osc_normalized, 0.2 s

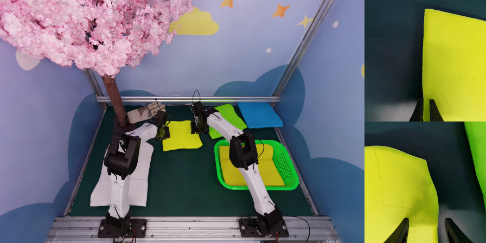R 497 -42 33, 27 15 -95, 9 -99 -12, 51. L 473 164 26, 45 -5 -89, 12 -99 11, 9. Camera -120 54 879, 64 -1 -77, 0 -100 1

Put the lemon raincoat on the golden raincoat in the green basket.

[0.003, 0.001, -0.032, 0.004, 0.002, -0.001, -0.12, 0.000, 0.000, 0.000, -0.010, 0.000, 0.002, 1.00]
